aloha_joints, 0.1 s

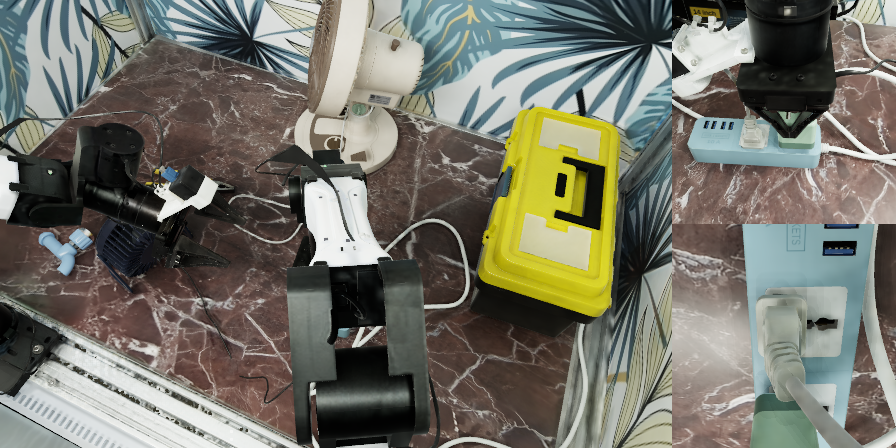R joints 29 95 66 -62 1 19, 250 -170 81, -3 -3 -100, 16 -99 2, 25. L joints -43 78 37 13 32 15, 222 -21 173, 19 -90 -39, -98 -21 2, 66. Camera -47 -305 750, 51 23 -83, 41 -91 0
[-0.742, 1.355, 0.650, 0.232, 0.557, 0.268, 0.73, 0.500, 1.666, 1.157, -1.084, 0.020, 0.335, 0.29]

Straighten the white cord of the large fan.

[-0.742, 1.355, 0.650, 0.232, 0.557, 0.268, 0.74, 0.500, 1.661, 1.164, -1.092, 0.017, 0.336, 0.00]
